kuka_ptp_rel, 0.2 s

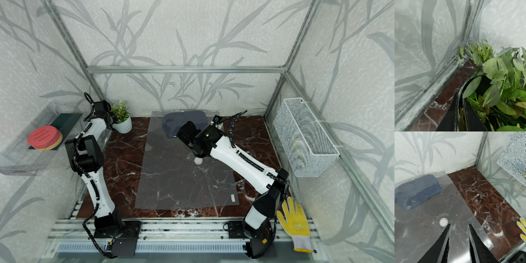R joints 51 94 101 -84 49 70, 300 -144 303, 67 -37 -65, -46 -89 2, 30. L joints 16 129 108 -22 -12 -22, 579 493 142, 63 37 -68, 61 -78 14, 8. Camera -129 -69 883, 64 1 -77, 0 -100 -1

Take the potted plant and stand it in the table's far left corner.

R: GRIP(30.5)
L: PTP_REL {A1 0.04, A2 -0.03, A3 -0.16, A4 0.30, A5 0.07, A6 0.10}
L: GRIP(0.0)
